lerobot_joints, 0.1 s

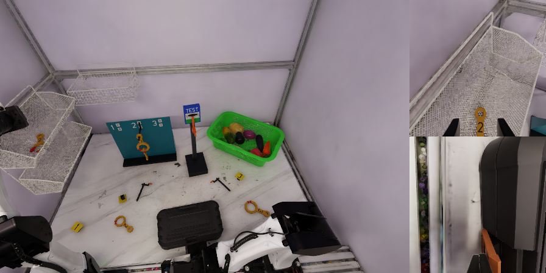R joints 94 84 39 -28 33 -9, 63 -26 44, 51 28 -81, 83 7 55, 0. L joints 29 92 120 -55 4 2, 390 508 431, 80 38 -47, 43 -91 -1, 32. Camera -126 -65 822, 69 -5 -72, -8 -100 -1
{"right_j1.pos": 94.3, "right_j2.pos": 84.4, "right_j3.pos": 39.4, "right_j4.pos": -28.2, "right_j5.pos": 33.0, "right_j6.pos": -8.5, "right_grip.pos": 0, "left_j1.pos": 29.3, "left_j2.pos": 92.3, "left_j3.pos": 119.6, "left_j4.pos": -54.8, "left_j5.pos": 3.6, "left_j6.pos": 1.5, "left_grip.pos": 35}

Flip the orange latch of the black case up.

{"right_j1.pos": 91.2, "right_j2.pos": 83.4, "right_j3.pos": 39.4, "right_j4.pos": -30.2, "right_j5.pos": 31.0, "right_j6.pos": -13.3, "right_grip.pos": 0, "left_j1.pos": 29.3, "left_j2.pos": 92.3, "left_j3.pos": 119.6, "left_j4.pos": -54.8, "left_j5.pos": 3.6, "left_j6.pos": 1.5, "left_grip.pos": 36}
